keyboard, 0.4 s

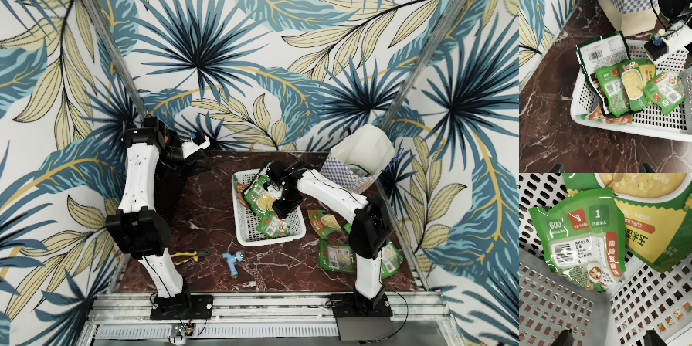R 115 748 402, -2 100 0, 71 1 71, 49. L -174 568 494, 75 60 29, 32 6 -95, 50. Camera 880, 2 78 62, 100 -2 0

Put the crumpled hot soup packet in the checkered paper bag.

R> f1
